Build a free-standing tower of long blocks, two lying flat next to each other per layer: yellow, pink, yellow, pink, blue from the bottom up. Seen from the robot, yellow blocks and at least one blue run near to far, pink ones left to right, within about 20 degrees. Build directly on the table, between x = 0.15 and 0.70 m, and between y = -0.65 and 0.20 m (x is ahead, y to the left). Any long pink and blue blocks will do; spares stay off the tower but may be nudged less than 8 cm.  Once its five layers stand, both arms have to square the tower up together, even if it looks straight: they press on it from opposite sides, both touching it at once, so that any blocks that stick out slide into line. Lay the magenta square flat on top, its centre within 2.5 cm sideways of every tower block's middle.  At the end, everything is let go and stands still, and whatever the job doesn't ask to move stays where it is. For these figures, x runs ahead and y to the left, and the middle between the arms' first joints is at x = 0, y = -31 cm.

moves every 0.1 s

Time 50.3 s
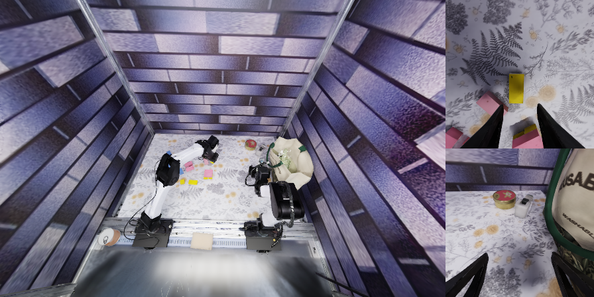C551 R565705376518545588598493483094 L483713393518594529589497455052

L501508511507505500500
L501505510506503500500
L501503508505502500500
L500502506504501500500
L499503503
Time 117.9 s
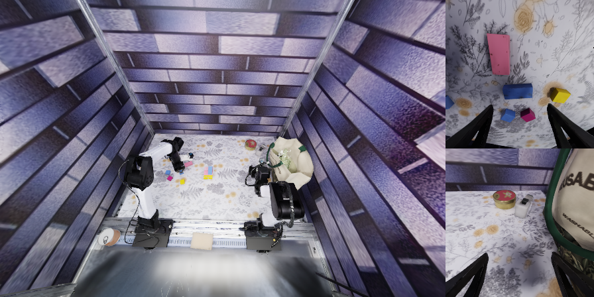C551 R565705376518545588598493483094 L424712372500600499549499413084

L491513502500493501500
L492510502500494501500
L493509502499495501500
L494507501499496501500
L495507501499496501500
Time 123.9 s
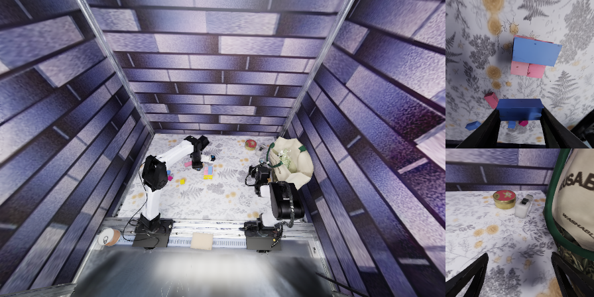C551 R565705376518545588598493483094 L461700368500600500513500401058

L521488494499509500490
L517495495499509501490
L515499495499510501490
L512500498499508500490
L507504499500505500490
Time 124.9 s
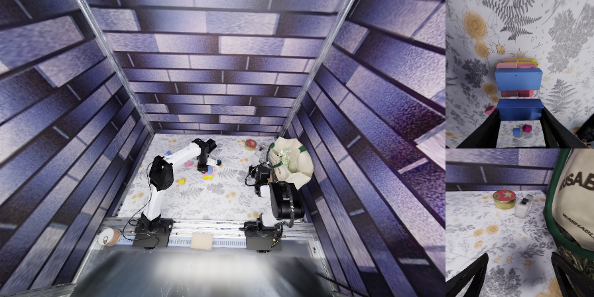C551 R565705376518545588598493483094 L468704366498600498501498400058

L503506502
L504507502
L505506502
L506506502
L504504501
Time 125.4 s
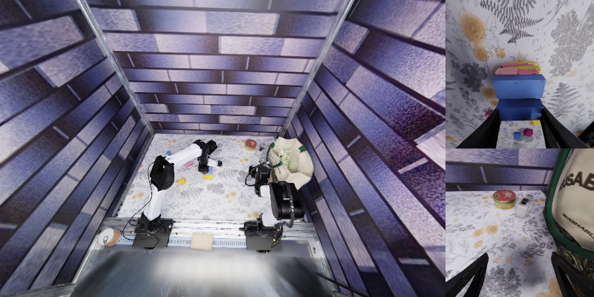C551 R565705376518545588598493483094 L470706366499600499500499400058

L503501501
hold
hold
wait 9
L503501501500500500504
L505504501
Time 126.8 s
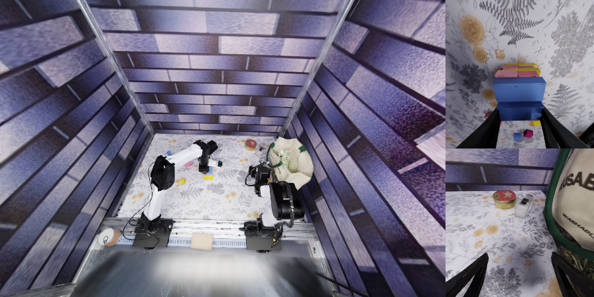C551 R565705376518545588598493483094 L470707366499600499500499400058

L505503501
L503501501
L501498502501499499527
L501496502501499499527
L501496502501500499516
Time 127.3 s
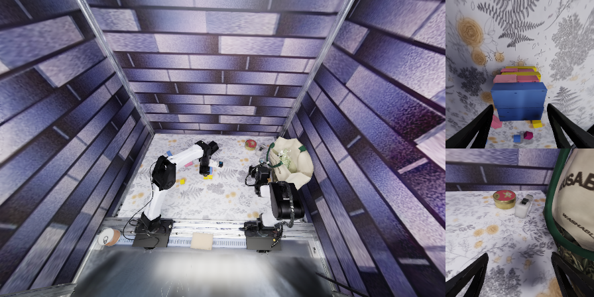C551 R565705376518545588598493483094 L471708366499600499500499400084

L500495501
R493500499495499502460 L500487501
R485500498490498503460 L500479500
R473500497486497505460 L499469500
R463501495484496506460 L497466497
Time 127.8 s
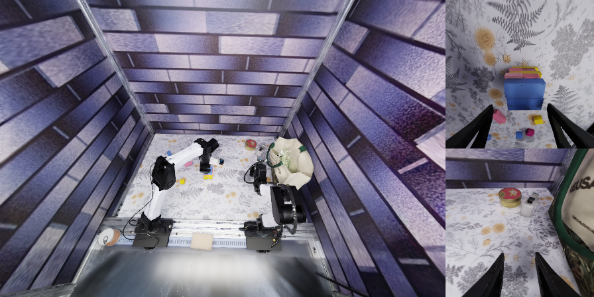C551 R559704377513551585599495488035 L473702368501600502500502400084

R460510490480497506467 L485476493495495498460
R461517486478499505487 L473488489491490496460
R463518485478500505500 L465500486487485492460
R464517485479500504500 L463499489488481488468
R465519485478500504500 L472500492489479485478
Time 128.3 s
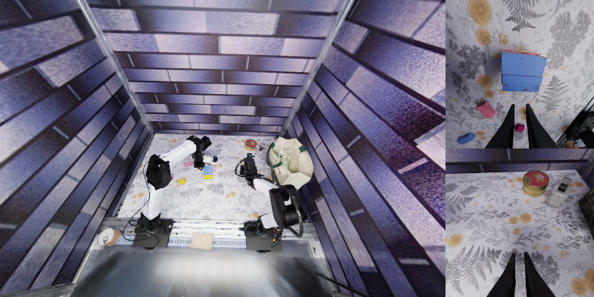C551 R540705375502568574600502496013 L462702365505599490516489402016

R465520485478500504500 L482504494491479483494
R464519485478499504500 L493511495490480483500
R462518485479499505500 L498516495489480484500
R461518484479498505500 L504507498488464491500
R460517484479497506500 L506500499485449498500
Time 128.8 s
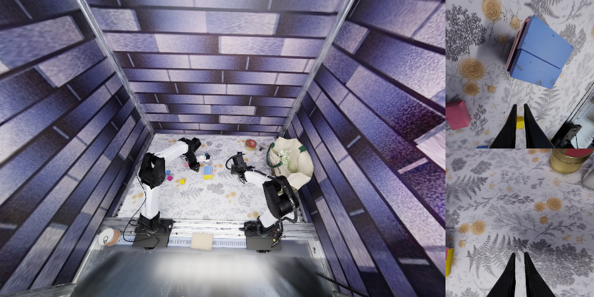C551 R523709373493582557600508500013 L458708364522596481545473415013

R460517483479497506500 L506496498482436504500
R459516483479497506500 L504497497480429508500
R459517483479496506500 L501497497478426510500
R461517483479496505500 L500498496478426511500
R474514485483498504500 L499498496483444508500
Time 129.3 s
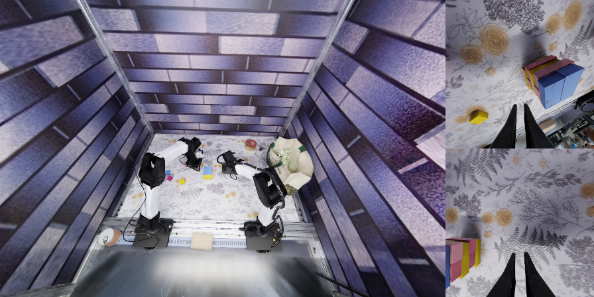C551 R506713372482590539598517504013 L460707365526595482594471480013

R478513484485498503500 L500507496489464505500
R480511485486498503500 L501514496493481502500
R479511487487498502500 L502518495496490500500
R480510488488498502500 L503518496497495499500
R485510488489498502500 L502518497498497499500
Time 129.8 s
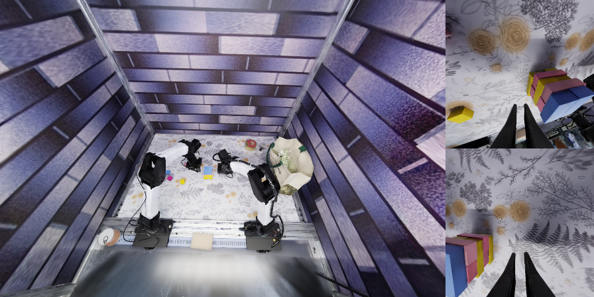C551 R498715370477593528597523505013 L461711366527595483596474505013

R489510489490498501500 L501517497
R491510490490498501500 L501515496
R491510491491498501500 L501514495
R491509491491498501500 L501514495
R492509491491498501500 L500514494
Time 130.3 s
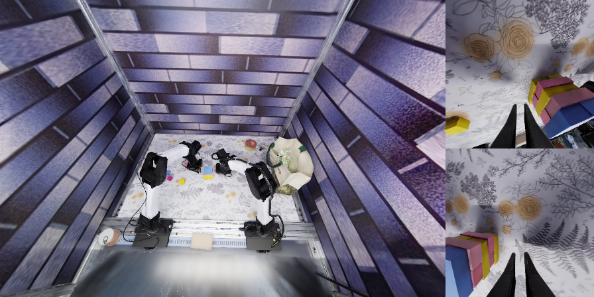C551 R495717369473594521596526505013 L461716366527595484596473506013

R493508491492499500500 L500512493497500500500
R496507491493499499500 L500509493497500500500
R498506491495499499500 L500507493
R499505492495500499500 L500506493
R500505492496500499500 L499505493497501500500
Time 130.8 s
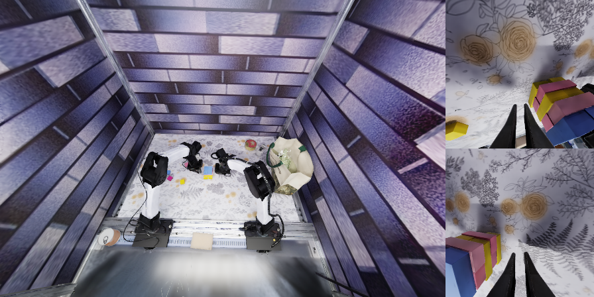C551 R493718369472594518596528505013 L461717366527595484596473506013

R500505493496500498500 L499505492497501500500
R500505494497500498500 L499505492497501500500
R500504496497500499500 L499504493
R500502498 L500503495
R500500500 L500501497
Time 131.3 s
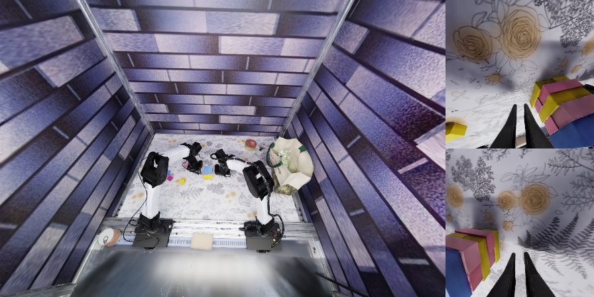C551 R493719367473595515596527504013 L461718365527595482596474506013

L500500498
hold
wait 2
R492503503 L500504500
R485506505 L501507501
R486507504 L501507501
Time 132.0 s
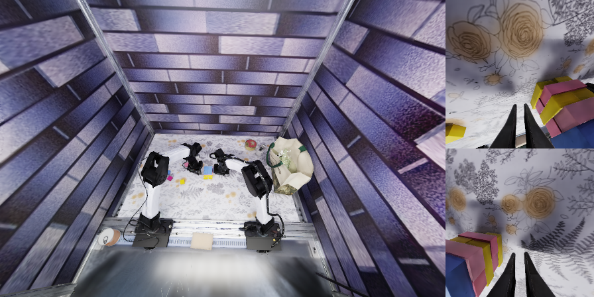C551 R491720368473595515596527504013 L461719364527594481596474506013

R489507502 L504507503
R492506503 L507506505
R491504506 L509505506
R491503505 L510503508
R491501504 L511498510503499498500
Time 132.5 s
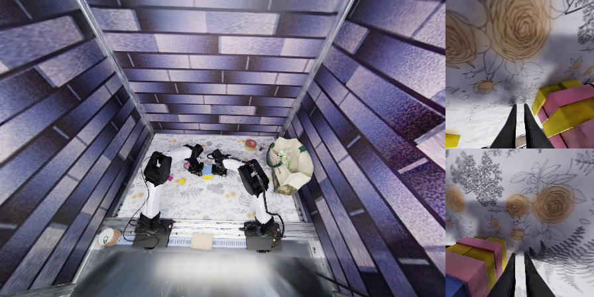C551 R488722369473595513596527503013 L463722363526594478597475505013

R491500503 L511497510503499498500
R491500502 L511497509503498498500
R492501500 L511497507503498499500
R493501498 L511497506503498499500
R494501498 L511497506502498499500
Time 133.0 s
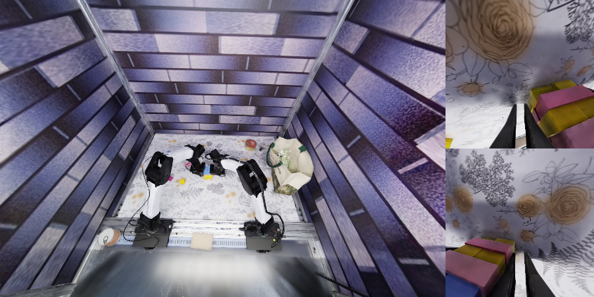C551 R484722368472595513596528504013 L465722363526594479597474504013

R494501498 L510497506502497499500
R494501498 L509497506502497499500
R496501499 L507497506502497499500
R497501500 L507497506503498499500
R496501500 L507497506503498499500
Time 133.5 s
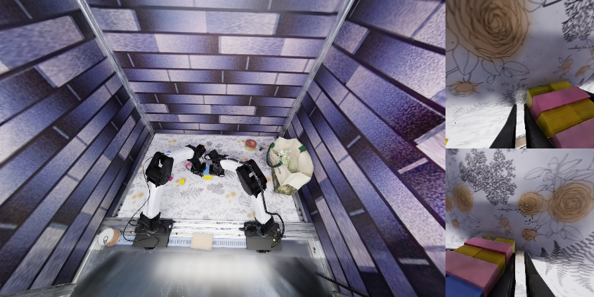C551 R484722368473595514596527503013 L466722363526594479597475505013

R497501500 L506497507503499499500
R496500500 L506497507503499499500
R496500500 L506497507503499499500
R496500500 L506497506503499499500
R496500500 L506497506503499499500
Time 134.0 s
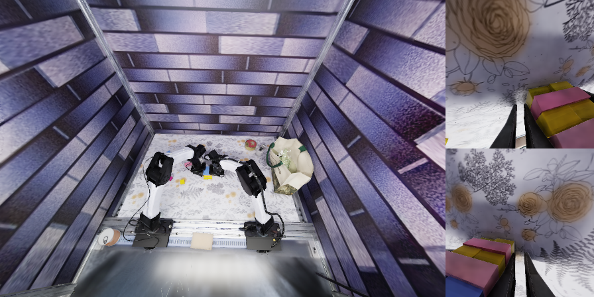C551 R484723368474595515597526503013 L466722363525594479597475506012

R496500500 L506497506502499498500
R497500500 L506497505
R496500500 L506497504
R496500500 L506498503
R496500500 L506498502
R496500500 L505498502
R496500500 L505498502
R496500500 L505499502
R496500500 L505499502
R496500500 L505499502
R496500500 L505499502
R496500500 L505499502
R496500500 L505499502
R496500500 L505499502
R496500500 L505499501
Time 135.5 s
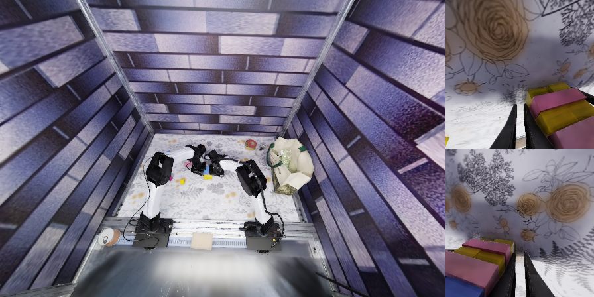C551 R484723368475595515597525503012 L466722364525595480597476506012

R507500509500502501493 L493499510501496498493
R518500518500506501493 L481499518501492498493
R528491523500508501500 L468491521500490500500
R537482525500511500505 L456485519498488502505
R546475519500509498505 L450479507499495506505
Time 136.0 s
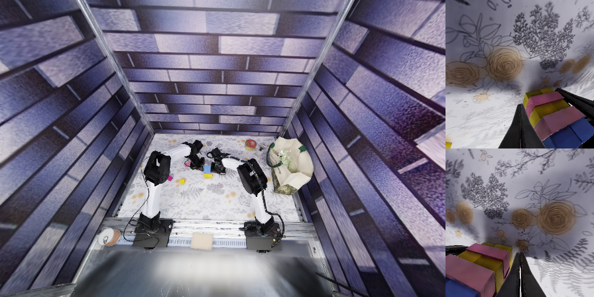C551 R487722374472594517596529498001 L465718373535593488593467514000

R550471509499506497500 L448476491499502510505
R554468499499503497500 L446474478500508512505
R557467494500501497500 L442472474503512513505
R561472490499500496540 L436478471503514514540
R561478488498500495540 L430485471502513515540
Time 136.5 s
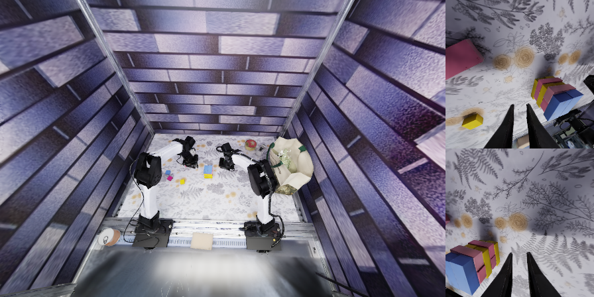C551 R502713377471594520595531494030 L453709372532595493595469505030

R561482487497500495540 L430491470501514516532
R560482486497499496540 L431493469500515516512
R560481485498499496540 L432493468500516516506
R559481484498499496524 L432494468500516516500
R558482483498498496509 L432496467500516516500
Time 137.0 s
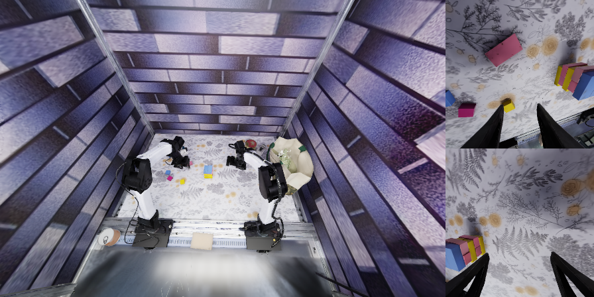C551 R520707376472594521595530493092 L436705368523597497597477490052

R557483482497498497500 L433498466500516516500
R553485481496498497500 L434503466499516516500
R546487480496498497500 L437506467499516515500
R533490480496498497500 L450506472498513513500
R522492481497498497500 L457510474498512512500
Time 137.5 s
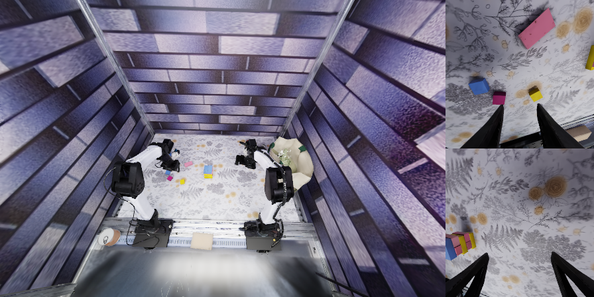C551 R533703375472594520595530493093 L420706363514599500596486476052

R516493482497499498500 L462511477498511512500
R514494484497499498500 L463513476498510512500
R514494484497500498500 L463511477497508511500
R514494484497500498500 L468510479498508511500
R514494485497501498500 L473509480497507510500
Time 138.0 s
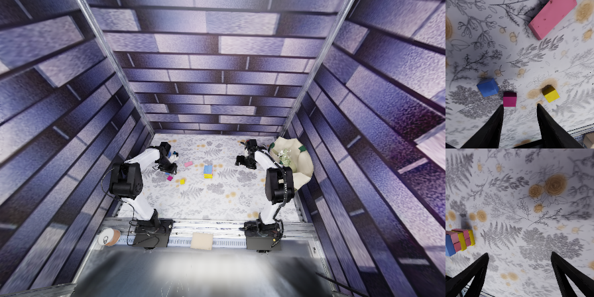C551 R534703374472594519595529495093 L414711362510599501594491468052

R512495487498501498500 L476509480497507510500
R508498491 L477509480497506510500
R505502494 L477510479496506510500
R503503498 L477510479496505510500
R503502500 L478507479496504509500
